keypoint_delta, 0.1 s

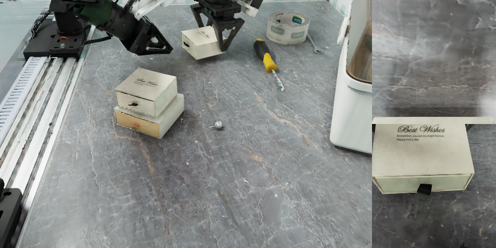R -54 338 669, 71 62 32, 42 -2 -91, 28. L 64 350 731, -3 100 0, 44 2 -90, 79. Camera 388, 0 64 77, 100 1 0

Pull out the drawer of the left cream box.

R500500500498500504502500496 L500509497501500504506501497
